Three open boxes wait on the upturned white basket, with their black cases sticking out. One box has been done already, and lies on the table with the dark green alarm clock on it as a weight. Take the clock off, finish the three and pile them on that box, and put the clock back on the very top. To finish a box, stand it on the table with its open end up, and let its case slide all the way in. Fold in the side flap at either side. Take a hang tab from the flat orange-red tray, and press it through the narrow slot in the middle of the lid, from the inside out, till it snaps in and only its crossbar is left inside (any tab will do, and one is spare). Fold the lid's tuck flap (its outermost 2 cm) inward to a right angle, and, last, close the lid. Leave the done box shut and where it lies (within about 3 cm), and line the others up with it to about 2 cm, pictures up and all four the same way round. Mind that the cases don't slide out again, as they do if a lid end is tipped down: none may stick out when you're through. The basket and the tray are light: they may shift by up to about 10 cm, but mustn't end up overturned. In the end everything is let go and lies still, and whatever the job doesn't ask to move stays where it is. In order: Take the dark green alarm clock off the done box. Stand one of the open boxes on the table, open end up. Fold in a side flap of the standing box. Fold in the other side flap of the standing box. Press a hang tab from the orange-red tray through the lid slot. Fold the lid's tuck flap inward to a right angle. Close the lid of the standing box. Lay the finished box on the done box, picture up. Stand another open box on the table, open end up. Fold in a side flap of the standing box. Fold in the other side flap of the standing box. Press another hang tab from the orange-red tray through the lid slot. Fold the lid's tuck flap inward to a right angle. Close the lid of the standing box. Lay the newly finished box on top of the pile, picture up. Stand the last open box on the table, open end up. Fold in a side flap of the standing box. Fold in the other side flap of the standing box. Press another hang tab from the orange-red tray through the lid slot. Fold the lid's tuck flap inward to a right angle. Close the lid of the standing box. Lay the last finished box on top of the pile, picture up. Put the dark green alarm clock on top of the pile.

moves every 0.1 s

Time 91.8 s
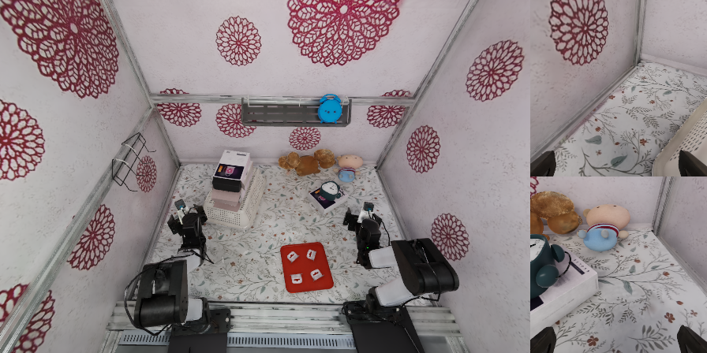C550 R606707382524527593597495476092 L415696376447527580584502555092

R495496506497493501500
R489492513494485502500
R484485520492479502500
R480480524491475502500
R475486521488473500500
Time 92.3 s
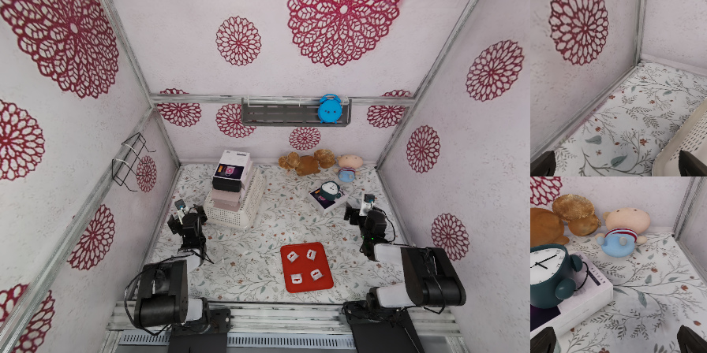C550 R603701388508532594600497492092 L415696376447527580584502555092

R474494517486471500500
R473497515485471499500
R474496514486471499500
R474497515486471498500
R475501513485471497500
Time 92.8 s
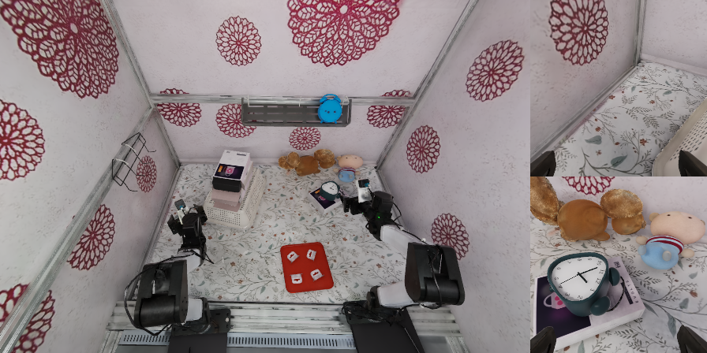C550 R596696398479545587597497524092 L415696376447527580584502555092

R476503512485471496500
R476503511486471496500
R476504510487471496500
R477505509487471495500
R478506508487472495500
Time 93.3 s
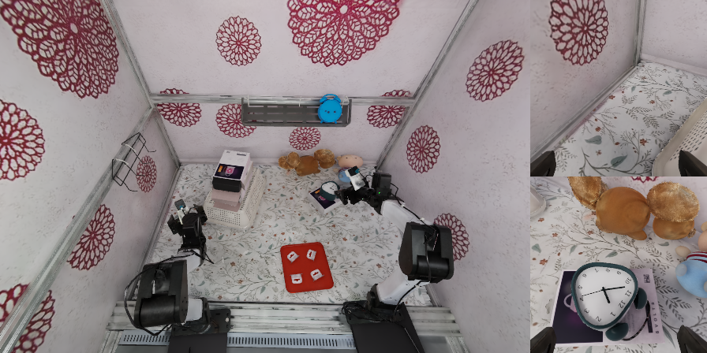C550 R589695407457558569584498554092 L415696376447527580584502555092

R479507507488472495500
R479508504488473494500
R479509502488473494500
R480509501489474494500
R478509498490475495500
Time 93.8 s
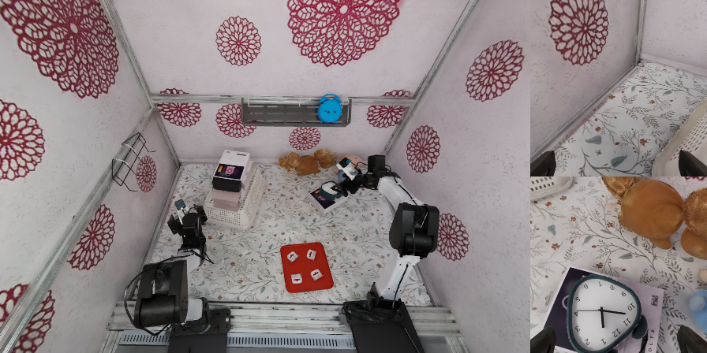C550 R585696415447569549566497575092 L415696376447527580584502555092

R481509492491481497500
R483508491491484498500
R486506492492485499500
R486504497494486499500
R487504495494488500500
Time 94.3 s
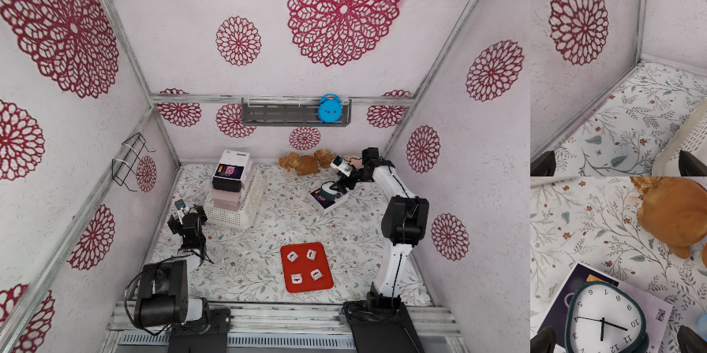C550 R582697417444574537553498585092 L415696376447527580584502555092

R487505493494489500500
R487504494494489500500
R487504497495488499500
R488504496495490500500
R490505492495493500500
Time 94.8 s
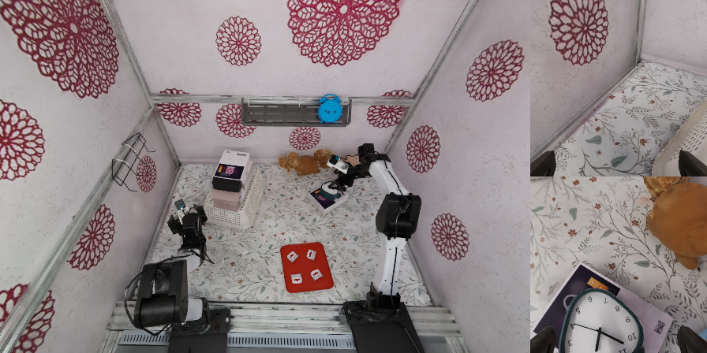C550 R579698419443577529544498590092 L415696376447527580584502555092

R492505489494495501500
R494503491495496501500
R494502493496497502500
R494503494497497502500
R494503495497498502500
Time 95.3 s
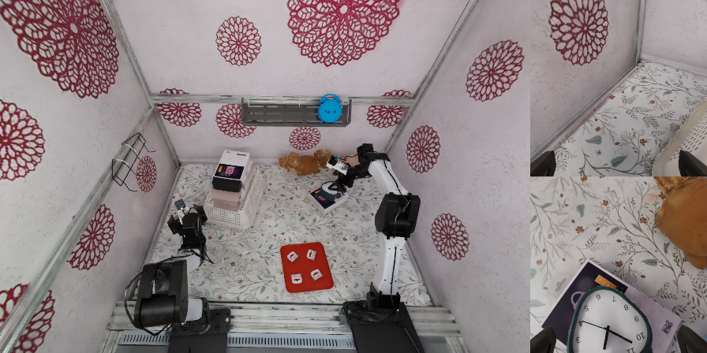C550 R579698417443578526542501591092 L415696376447527580584502555092

R495502497498498502500
R496501498
R498498500
R499497500
R500498501
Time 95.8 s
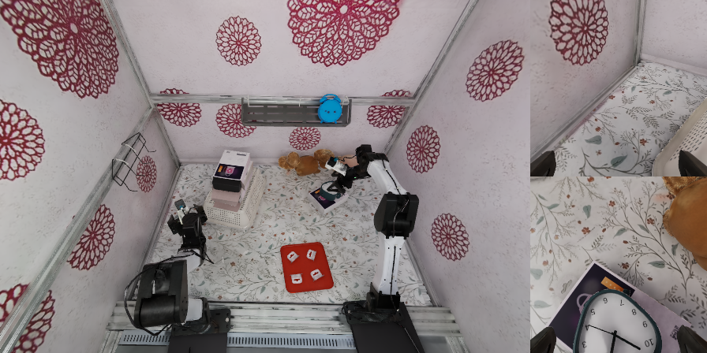C550 R577699417441577523540503592092 L415696376447527580584502555092

R501498501
R501498501
R501498501
R501498501
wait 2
R501504500
R501509499
R501513499
R502516497
R502517499
